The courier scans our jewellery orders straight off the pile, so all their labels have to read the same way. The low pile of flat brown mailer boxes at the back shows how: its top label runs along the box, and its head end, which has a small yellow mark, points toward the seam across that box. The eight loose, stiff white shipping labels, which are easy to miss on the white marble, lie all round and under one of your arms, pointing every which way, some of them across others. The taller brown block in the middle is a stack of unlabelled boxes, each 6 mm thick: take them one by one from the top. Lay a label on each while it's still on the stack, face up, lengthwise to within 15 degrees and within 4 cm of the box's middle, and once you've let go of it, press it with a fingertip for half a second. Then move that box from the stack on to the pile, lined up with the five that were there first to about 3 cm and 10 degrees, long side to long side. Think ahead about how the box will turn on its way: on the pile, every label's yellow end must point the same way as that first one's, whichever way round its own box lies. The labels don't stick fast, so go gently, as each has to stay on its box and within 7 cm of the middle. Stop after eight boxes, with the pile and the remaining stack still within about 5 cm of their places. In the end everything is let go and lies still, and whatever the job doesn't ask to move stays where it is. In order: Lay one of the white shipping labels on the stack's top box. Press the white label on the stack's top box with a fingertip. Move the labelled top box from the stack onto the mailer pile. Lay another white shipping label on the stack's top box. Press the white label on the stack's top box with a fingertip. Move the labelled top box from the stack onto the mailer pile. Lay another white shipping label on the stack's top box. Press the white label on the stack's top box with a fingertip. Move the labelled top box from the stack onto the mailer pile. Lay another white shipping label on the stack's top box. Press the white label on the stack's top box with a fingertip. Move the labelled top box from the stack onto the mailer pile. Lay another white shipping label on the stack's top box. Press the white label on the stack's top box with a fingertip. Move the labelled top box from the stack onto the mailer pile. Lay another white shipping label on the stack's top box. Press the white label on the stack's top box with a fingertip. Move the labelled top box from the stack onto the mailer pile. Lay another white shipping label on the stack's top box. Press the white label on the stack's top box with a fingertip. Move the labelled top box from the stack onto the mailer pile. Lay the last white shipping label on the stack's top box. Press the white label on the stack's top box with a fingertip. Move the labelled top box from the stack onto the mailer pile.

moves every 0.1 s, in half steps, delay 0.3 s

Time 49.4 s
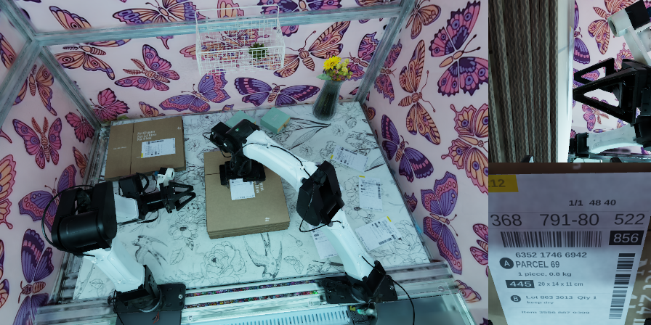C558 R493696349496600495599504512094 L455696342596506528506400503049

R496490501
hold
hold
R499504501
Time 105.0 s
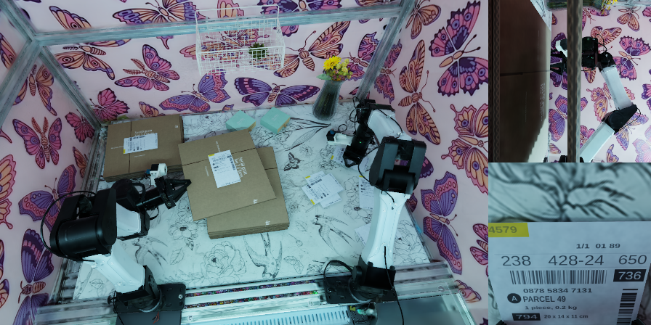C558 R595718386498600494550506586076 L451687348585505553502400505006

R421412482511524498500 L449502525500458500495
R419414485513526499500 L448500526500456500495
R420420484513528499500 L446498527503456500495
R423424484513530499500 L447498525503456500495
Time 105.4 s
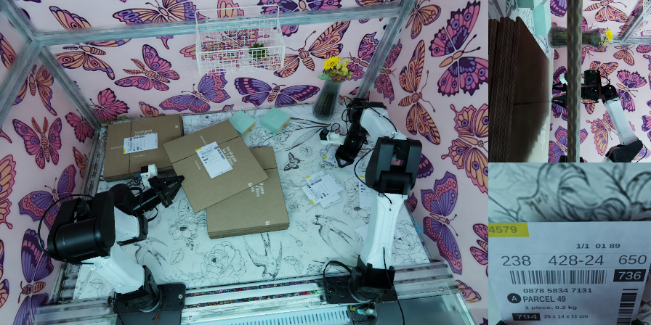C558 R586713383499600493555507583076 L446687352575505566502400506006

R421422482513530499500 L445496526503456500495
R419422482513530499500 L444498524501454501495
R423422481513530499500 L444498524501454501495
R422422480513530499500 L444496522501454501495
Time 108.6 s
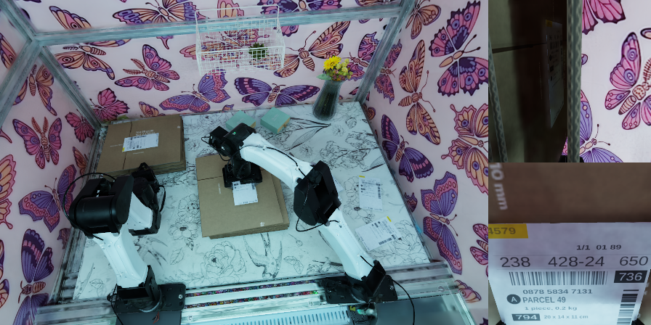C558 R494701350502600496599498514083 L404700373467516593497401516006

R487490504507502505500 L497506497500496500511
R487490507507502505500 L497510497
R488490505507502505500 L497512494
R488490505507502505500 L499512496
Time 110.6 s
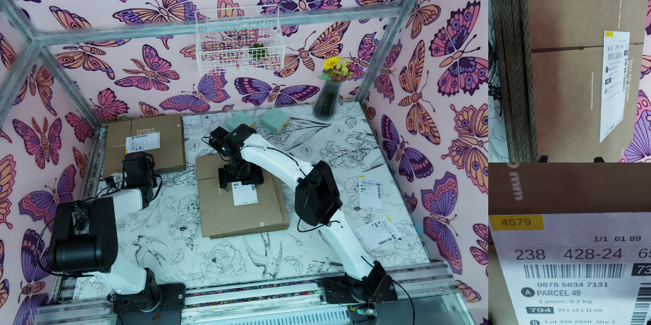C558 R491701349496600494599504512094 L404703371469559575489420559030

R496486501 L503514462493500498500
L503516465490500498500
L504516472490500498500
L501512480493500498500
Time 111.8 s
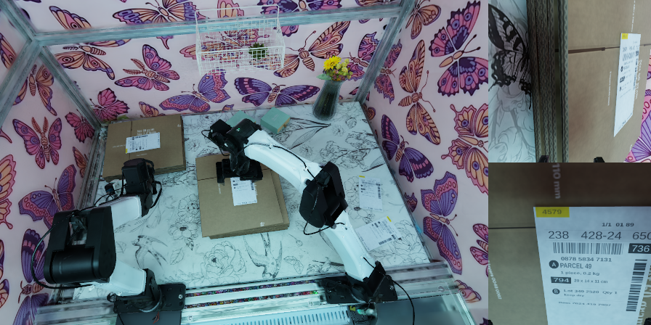C558 R489693350490599499599510513094 L405704365469561573489421561030

R501510499
R501508499
R501508499
R501504499
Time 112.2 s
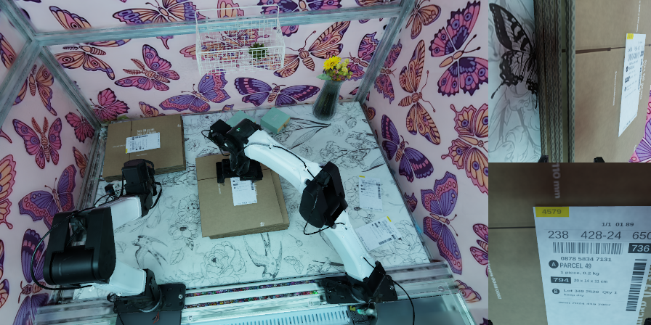C558 R489694350490600499599510512094 L405705364469562572488422562030

hold
hold
hold
R500500500500500500460
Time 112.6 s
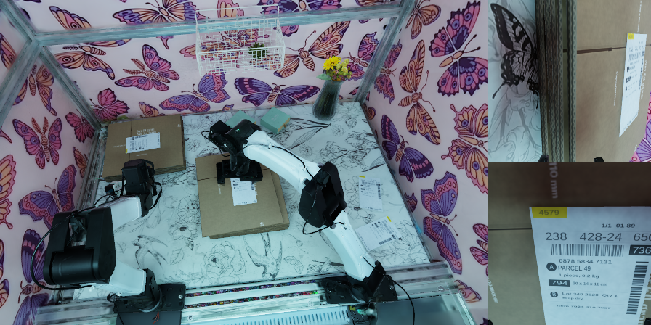C558 R490695350491600498599509512094 L405705364469562572488422562030

R500504500500500500460
R500504500500500500460
R500504500500500500477
R500504500500500500487
hold
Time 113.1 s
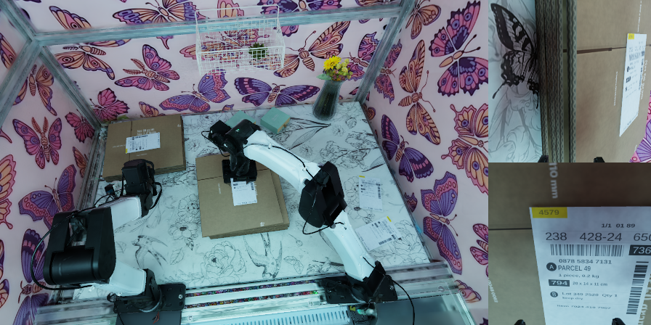C558 R490695350491600498599509512040 L405705364469562572488422562030

hold
R501504499
hold
R499518499
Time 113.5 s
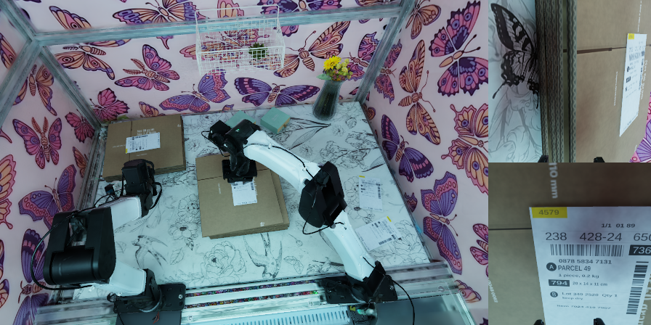C558 R490695350491600498599509512033 L405705364469562572488422562030

R497530500
R497528500
R493516507
R490512509505500506500
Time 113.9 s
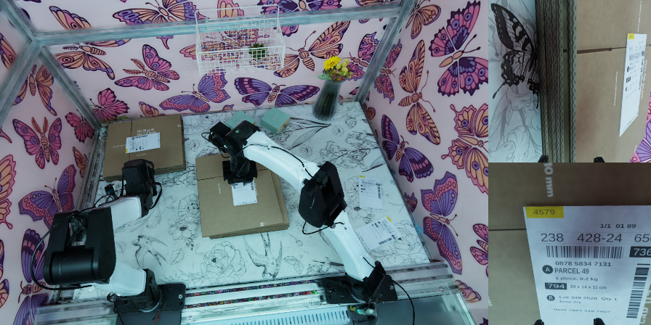C558 R491699349493600496599507512033 L405705364469562572488422562030

R491516508505500506500
R491520508504500504500
R491526508
R491532508
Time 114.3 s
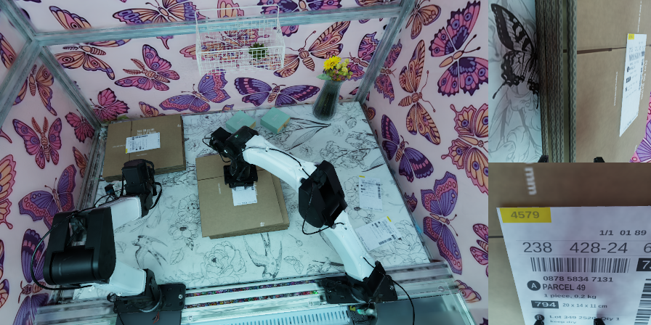C558 R491701348493600497599508512033 L405705364469562572488422562030

R491534508
R491534508
R491534508
R491534508
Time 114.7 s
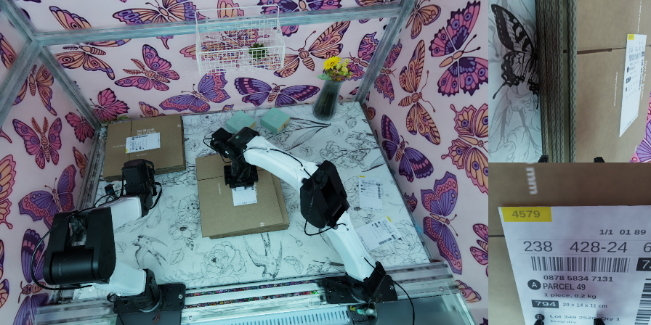C558 R491701348492600497599508512033 L405705364469562572488422562030

R491534508
R491534508
R491534508
R491534508
R491534508
R491534508
R491534508
R491534508
R491534508
R491534508
R491534508
R500500500
hold
R500500500
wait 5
R500486500 L507500496503508497519
R500472500 L517500492506516495519
R501458501500500500467 L530496486509530492510
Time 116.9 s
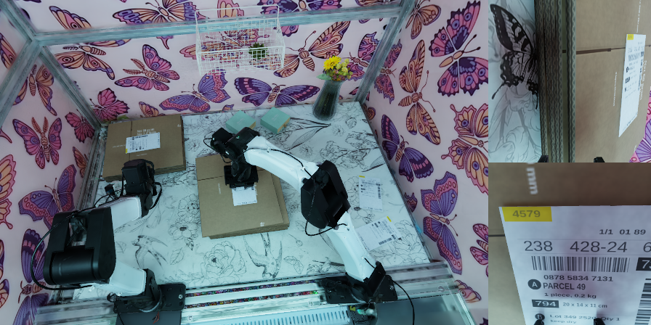C558 R491701348492600498599508512033 L405705364469562572488422562030

R500446503500500500467 L544484486516542491500
R518454505501498499488 L547472489523548490500
R541468503 L553468492526552487500
R561484504497498494500 L556470492526556487500
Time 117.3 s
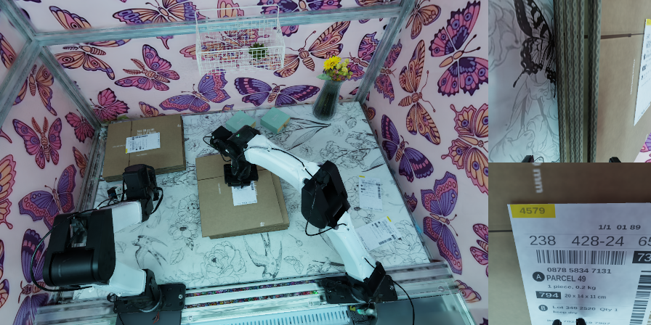C558 R490697349491600499599509513000 L409708361478563575491423563048

R569478510 L558466493527558488500
R568464521506496503500 L561466490529558487500
R561458525510496507500 L564464490530560489500
R554460526511494509500 L564462487530560489500
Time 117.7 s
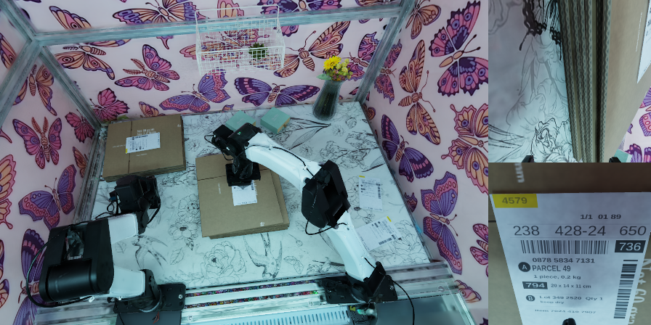C558 R496699348496600494599505512000 L415708357500558582498418558048

R553468525511494506500 L564464487530560489500
R553472525510492505500 L564470482529560487500
R556474525510492505500 L565476476527560488500
R557472524510492505500 L563474474527560488500
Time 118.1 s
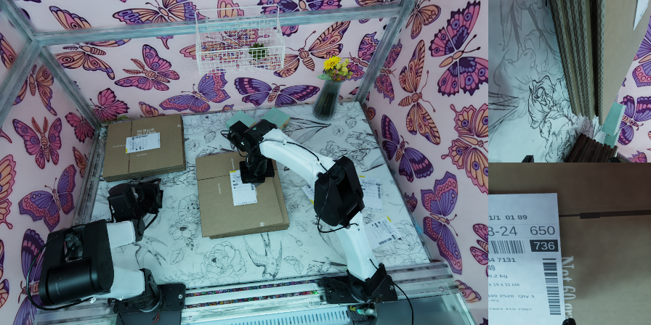C558 R506698350496600494599505512000 L423705354524548584505413548048

R560472524511494503500 L563470474530560489500
R558476525513494505500 L562472473529560487500
R556480525513494505500 L561472469529560487500
R543494523511494503500 L558470469530560486500
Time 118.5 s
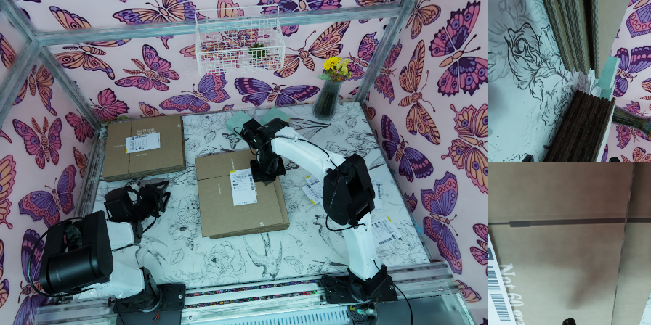C558 R516699352496600493599505514000 L433705350551537578510408538048

R529506522513494502500 L556468470532558487500
R512512519513494502500 L554466473533558486500
R501510516511494503500 L552466471533558486500
R498498515511496503500 L552468468533558486500
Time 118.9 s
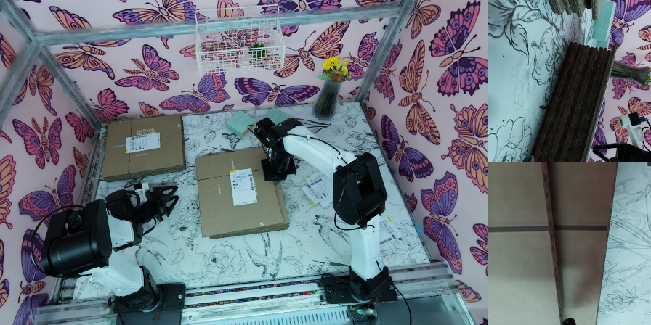C558 R522703353496600493599505514000 L441705345572527565511405528048

R499498514510496502500 L549472468530554486500
R499498514510496502500 L544478468520546487500
R499496514510496502500 L538482470515538486500
R499496514510496502500 L532484473510530488500
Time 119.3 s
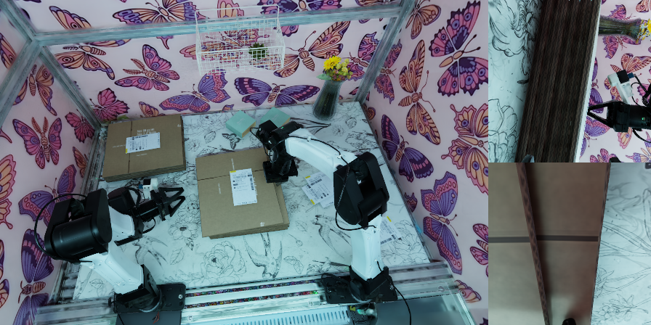C558 R523703353496600494599505515000 L447702343584517551511402514048

R499496514508496503500 L529488476508526488500
R499496514508496503500 L523488481506522489500
R499496514507496502500 L520486490505516490500
R499496514507498502500 L520486492505512490500
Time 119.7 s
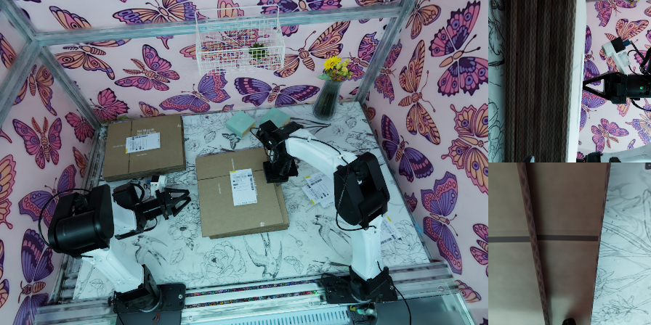C558 R523703353496600494599505515000 L452701340591512539510401507048

R499496514507498502500 L521488494503510492500
R499496514507498502500 L517488492503508492500
R499496514507498502500 L510482496506508495500
R499496514507498502500 L504484499504506496500
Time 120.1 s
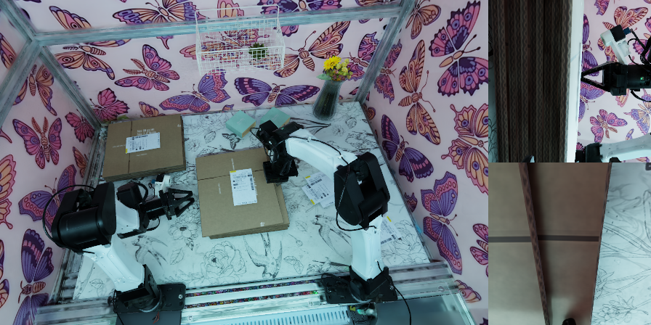C558 R523703353496600494599505515000 L455702340593510536508401507048

R499496514507498502500 L504488496504506496500
R499496514507498502500 L504488496502506496500
R499496514507498502500 L503490494502506496500
R499496514507498502500 L502492493502506496500
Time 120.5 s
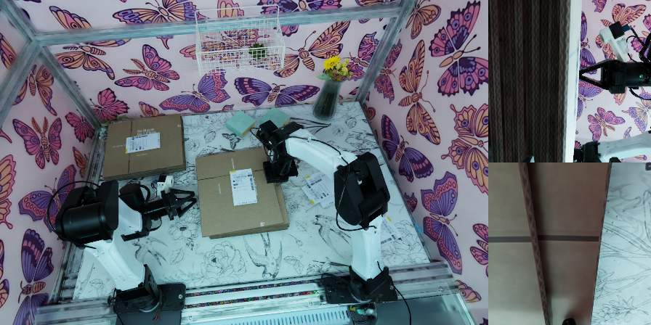C558 R523703353496600494599505515000 L455701340593509536508400505048

R499496514507498502500 L503494494500506497500
R499496514507498502500 L502496496
R499496514507498502500
R499496514507498502500
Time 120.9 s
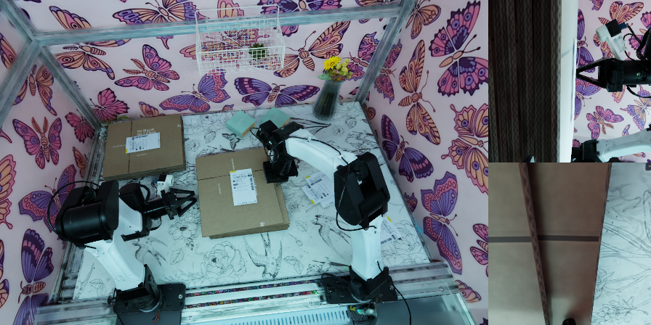C558 R523703353496600494599505515000 L456700339594508534507400504048

R499496514507498502500 L499496501
R499496514507498502500 L500496503
R499496514507498502500 L500496503
R499496514507498502500
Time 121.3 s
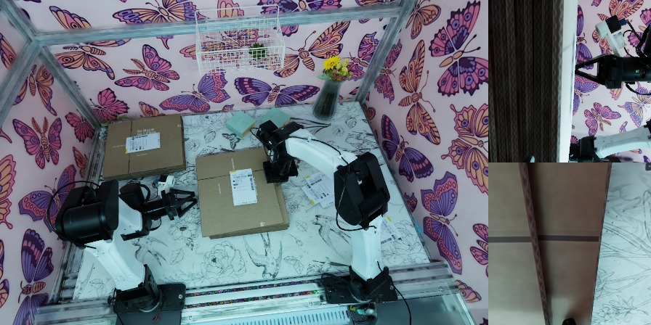C558 R523703353496600494599505515000 L456700339594507533506400506048

R499496514507498502500
R499492514507498502500
R499490514507498502500
R499490514507498502500
R499490514507498502500
R499490514507498502500
R499490514507498502500
R499490514507498502500
R499490514507498502500
R499490514507498502500
R499490514507498502500
R499488514507498502500
R499484514507498502500
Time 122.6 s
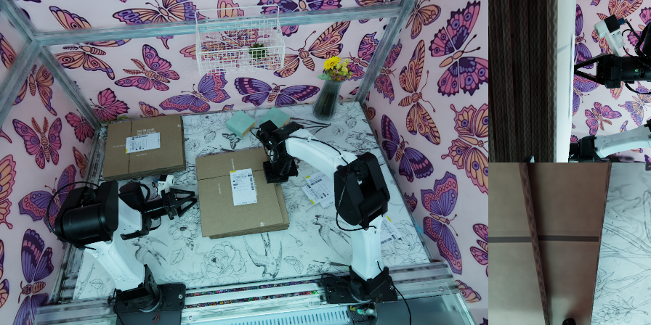C558 R523703353496600494599505515000 L456700339594507533506400504048

R499484514507498502500
R499484514507498502500
R499484514507498502500
R499484514507498502500
R499486514507498502500
R500486511507498502500
R500488508
R500488506
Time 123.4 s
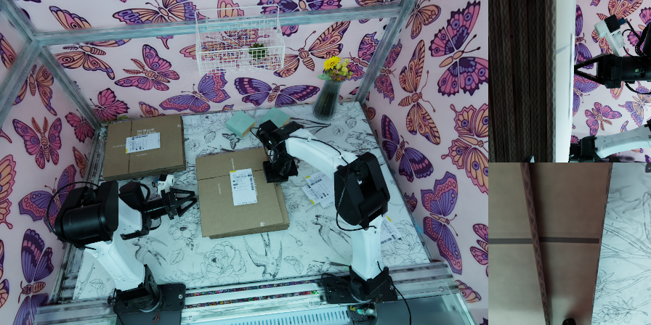C558 R522703354496600495599505516000 L456700339594507533506400504048

R501490504
R500490503
R500492500
R500492500
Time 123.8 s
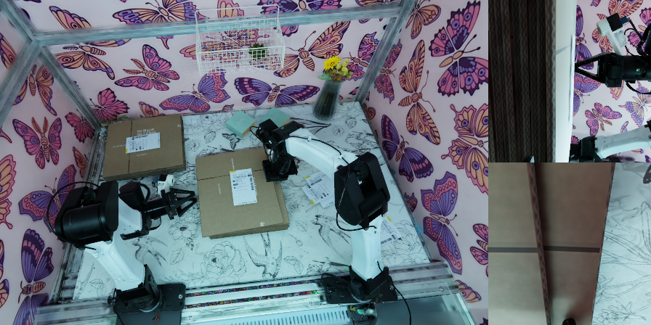C558 R522703355495600497598505517000 L456700339594507533506400504048

R500494500
hold
hold
R501502499500500500540
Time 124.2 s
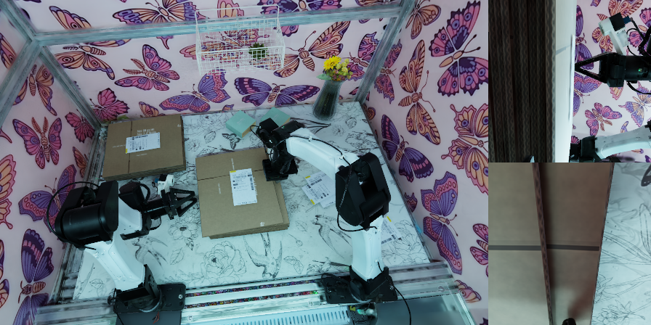C558 R522702355495600498598506517000 L456700339594507533506400504048

R501502499499500499540
R501502499499500499540
R500502497500500500540
R501502499499500499532
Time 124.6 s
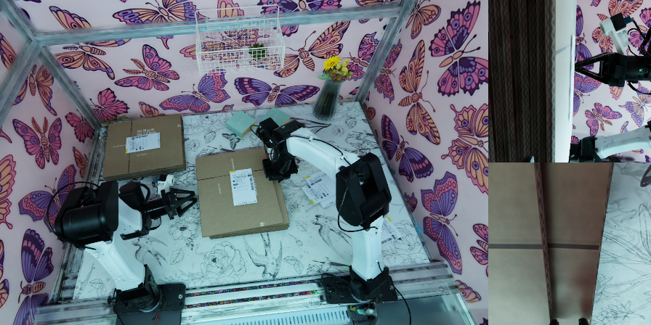C558 R522702355495600498598506517039 L456700339594507533506400504048

R501502499499500499512
hold
hold
hold
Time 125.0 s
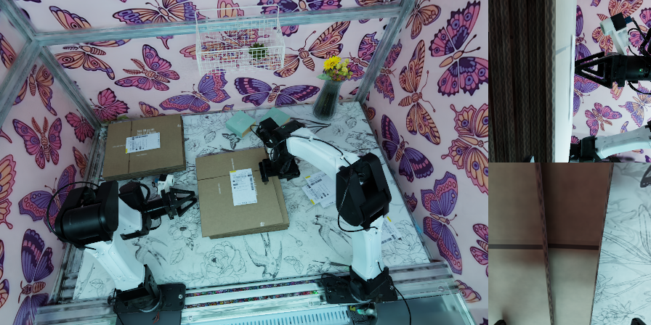C558 R522701355495600498598505517078 L456700339594507533506400504048

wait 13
R504488499 L507500502
R510474499 L513500502
R533456497500502500500 L517502504
R554444497500504500500 L518506502
R557444494 L514510501
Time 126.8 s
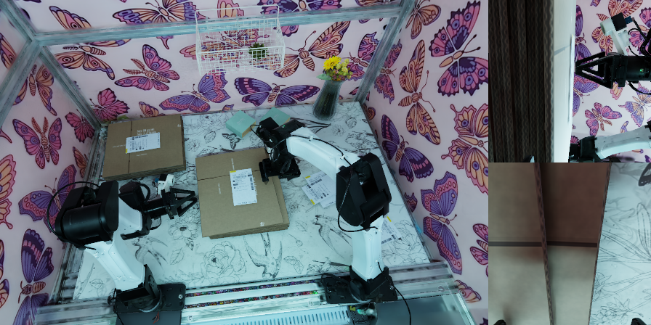C558 R522700355495600498598505517078 L457699340594507533506400503048

R568450492503506500500 L513508499
R575466490503506500500 L511508500
R584482485500506500500 L513508499
R593492486499508499516 L507510499
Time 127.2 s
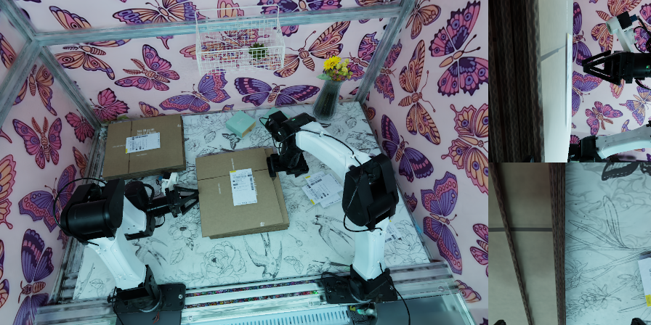C558 R532693356495600499599505513078 L460699340594507532507400503048

R593496486499508499516 L500510497497496497500
R587496488501506499509 L496510496
R585498490503504500500 L495510494497496497460
R585500492503504500500 L493504495499498499460
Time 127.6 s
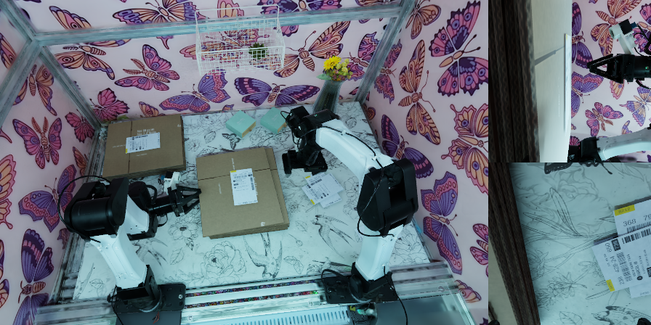C558 R547692355496600498600504505094 L461699341594507532506400503048

R582502492503504500500 L493504495499498499472
R582508492504504499500 L495506494497498497493
R582516492504504499500 L495506494497498497495
R580520492504504499500 L495506494499500499495
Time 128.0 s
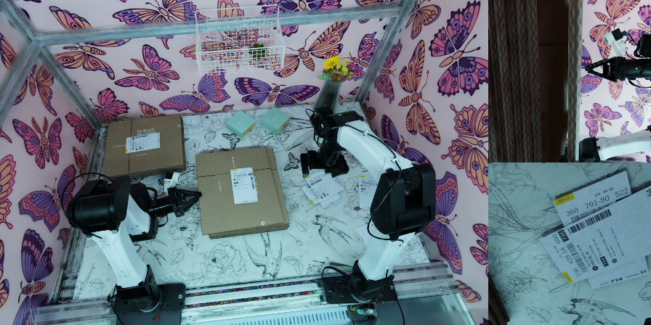C558 R560692354496600497600504500094 L461699341594506533505400503006

R579524495504504499500 L495504494499500499495
R578528496506504500500 L495504494
R577530498506504500500 L497504494
R577530498506504500500 L497504494
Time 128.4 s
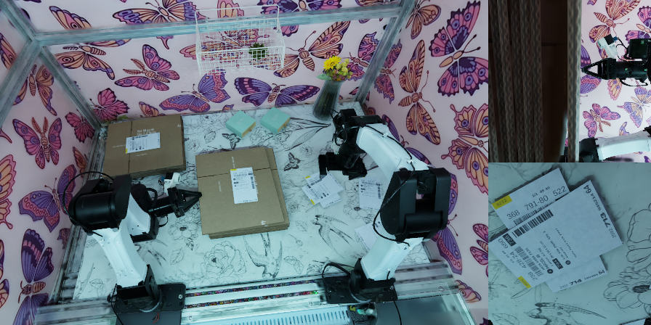C558 R575696353497600497600503493094 L461699341594506533505400503006

R575532499507504499500 L499502496
R572534499504504499500
R574540497504504499500 L501496499
R574546497501504499500 L501490499
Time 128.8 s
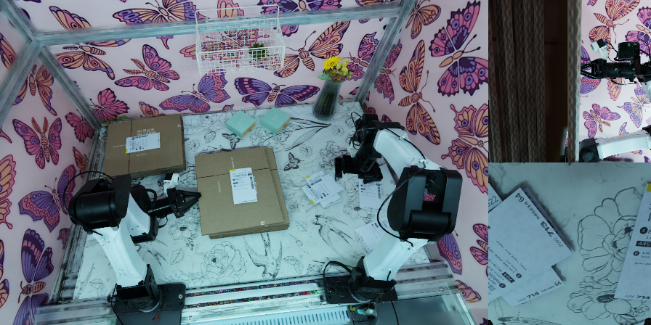C558 R589700353497600499599503487094 L460699340594505533504400503006

R571554495499504499500 L500486500
R547546495 L500486500
R533544494499500501500 L501476501
R526542495 L501470501
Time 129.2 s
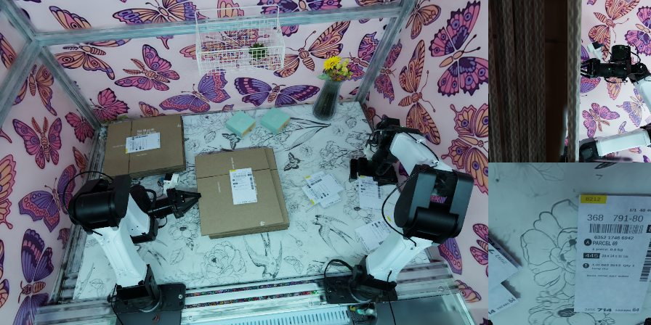C558 R600704353498600501598502482094 L460699340594505533504400504006

R523546492497500503500 L500468500
R517540492 L500476500
R506530492 L501480499496500498495
R498522491 L500482500
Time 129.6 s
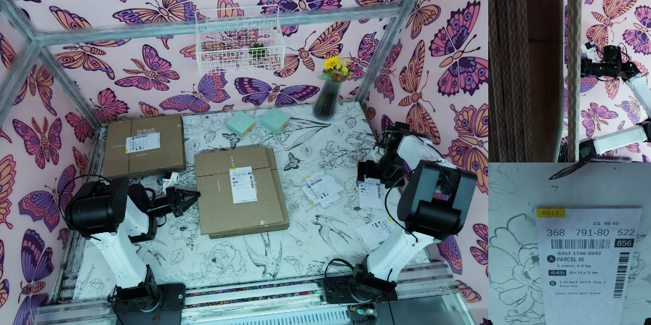C558 R606708353499600501598501481094 L460695340594505533504400502006

R495518491 L500476500
R493518490 L500474500
R495516491 L500480500
R496510496 L500482500497498497495
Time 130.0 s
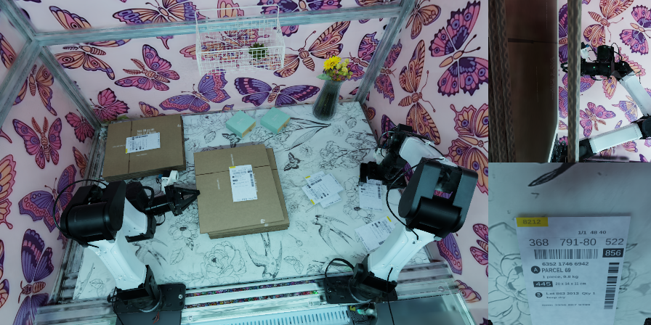C558 R607710353499600501598501481094 L461693340594504533504400502006

R499506499 L501482501
L500478503
L500480503
L500482503
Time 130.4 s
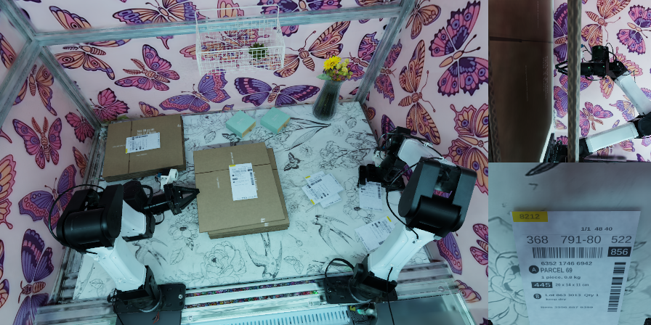C558 R607712352498600500598501481094 L461691340594504533503400505006

L500486503
L500490503
L500490503
L500490503
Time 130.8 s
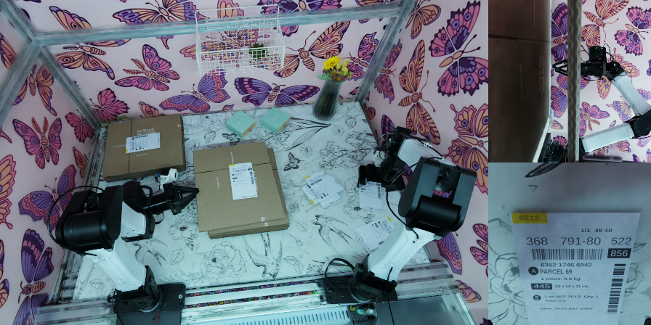C558 R607712352499600500598501481094 L461690340594504533502400505006

L500490503
L500494503
hold
L500504503
L500504503
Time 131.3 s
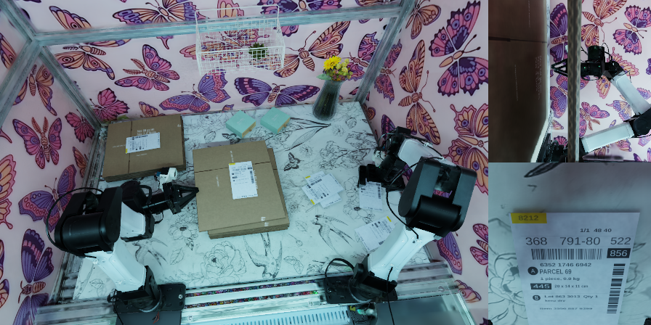C558 R607712352499600500598501481094 L461688340594503533503400502006

L500502503
hold
hold
hold
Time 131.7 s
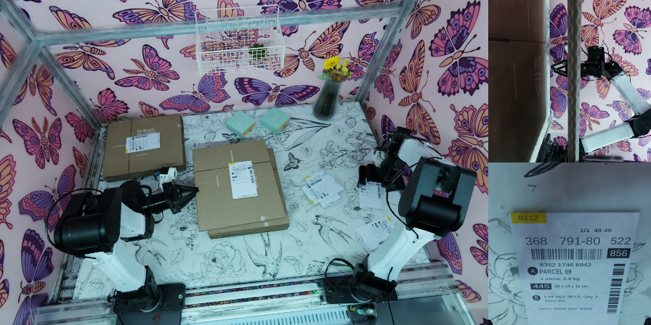C558 R607712352499600500598501481094 L461688340594503533503400503006

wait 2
R501510501
R503522500
R503530500
R503530500
R501526504
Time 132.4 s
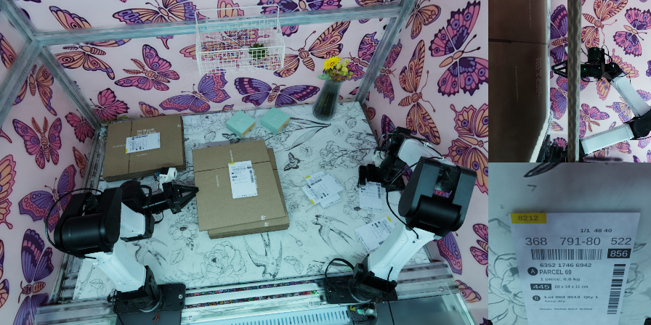C558 R607713352498600500598502481094 L460688340594504534503400504006

R503524506
R503522506
R503522506
R501524504
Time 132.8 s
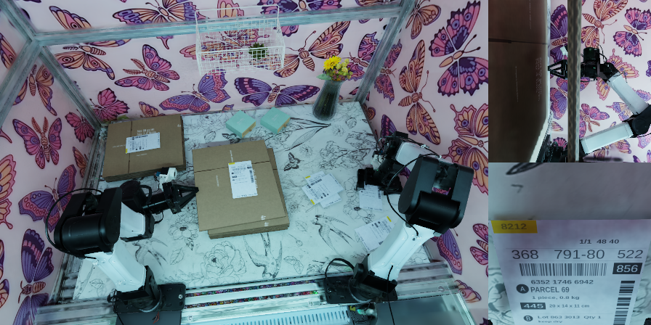C558 R608718352498600499598502481094 L460688340594504534503400504006

R500520503
R500516503
R500514503501500499495
R500512503501500499495
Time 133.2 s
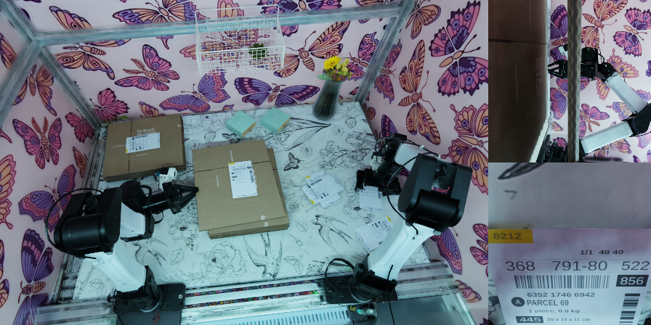C558 R608719352498600499598502481094 L460688340594504534503400504006

R499510501501500501494
R499512501501500501494
R497510500501500501494
R497512500500500500494
R494512500500500500494
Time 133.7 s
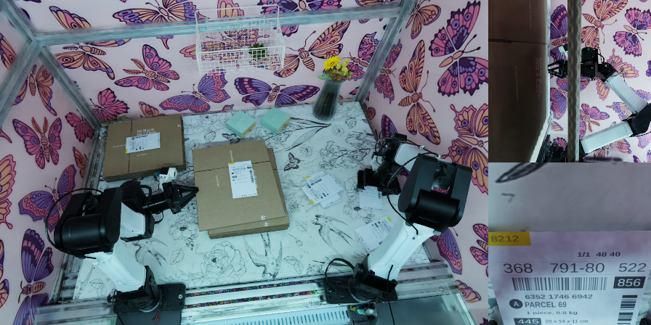C558 R608719352499600500598501481085 L460688340594504534503400504006

R496510498499500501494
R496512498499500501494
R494512497499500501494
R494510497499500501494
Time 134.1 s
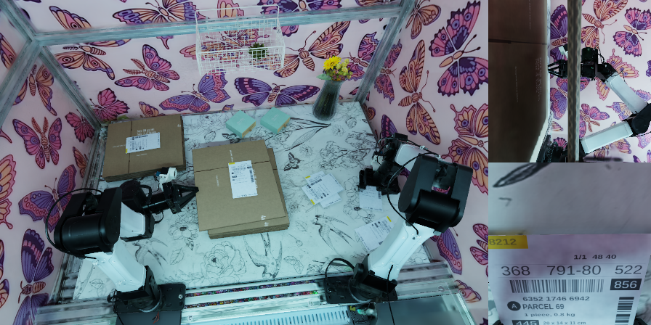C558 R608719352499600500598501480077 L460688340594504534503400503006

R494510497499500501495
R494510497499500501495
R494506497499500501507
R494506497
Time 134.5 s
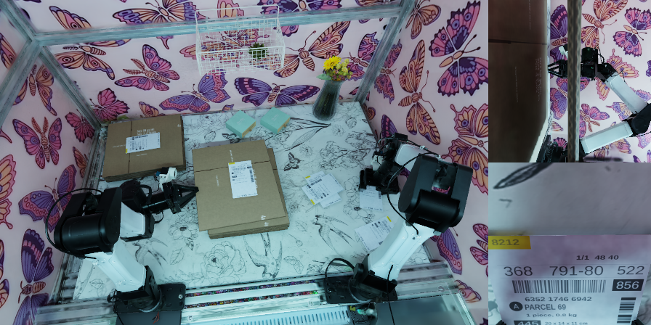C558 R608719353499600501598501480076 L460688340594504534503400503006

R496506496
R496504496
R496504496
R494502497
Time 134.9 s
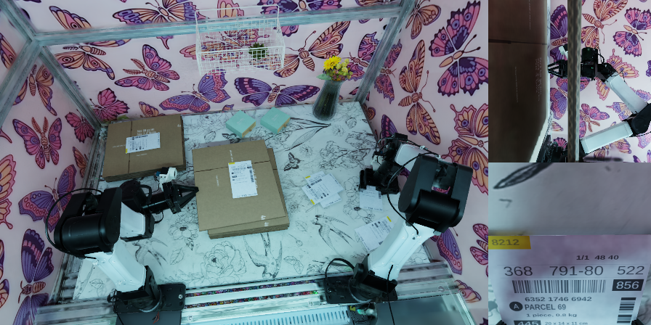C558 R608719353499600501598501480076 L460688340594503534502400503006

R500500500
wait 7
R500496503 L490500507500492500495
R500492503 L480500513500484500495
R500476503 L459500524500468500495
R500460503 L443502533499454501495
R477442502501498499500 L439504534499448501495
R457424507 L440500536500448500495
R453422508506496497500 L451496529503458500495
R439424510506496497500 L451494529504460502495
